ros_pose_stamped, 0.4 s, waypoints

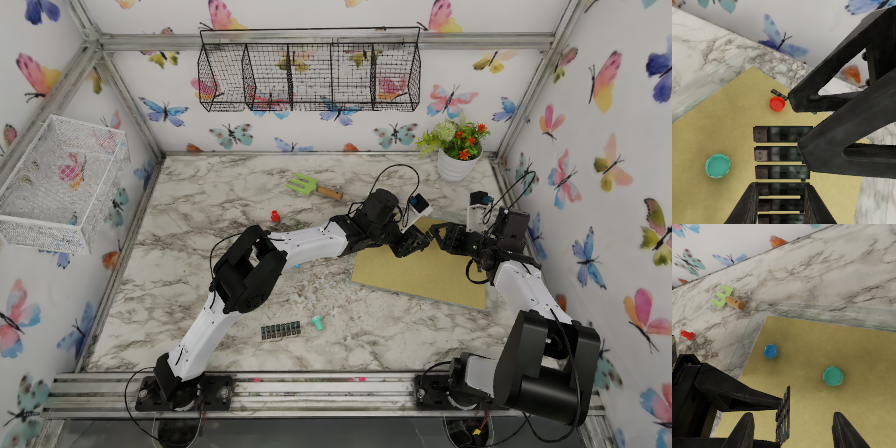R 339 -292 148, 73 44 -53, 18 -86 -47, 49. L 336 -245 110, 14 -87 -48, -92 -29 26, 31. Camera -142 -29 878, 57 0 -82, 0 -100 0
right_pose: {position: {x: 0.3391, y: -0.2917, z: 0.1476}, orientation: {x: -0.875, y: 0.019, z: -0.409, w: 0.259}}
right_gripper: {position: 0.0495}
left_pose: {position: {x: 0.3365, y: -0.2446, z: 0.1101}, orientation: {x: 0.729, y: -0.455, z: 0.335, w: 0.387}}
left_gripper: {position: 0.0311}

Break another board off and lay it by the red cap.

right_pose: {position: {x: 0.3399, y: -0.2896, z: 0.1505}, orientation: {x: -0.872, y: 0.017, z: -0.414, w: 0.261}}
right_gripper: {position: 0.0500}
left_pose: {position: {x: 0.3367, y: -0.2446, z: 0.1101}, orientation: {x: 0.729, y: -0.454, z: 0.335, w: 0.387}}
left_gripper: {position: 0.0202}
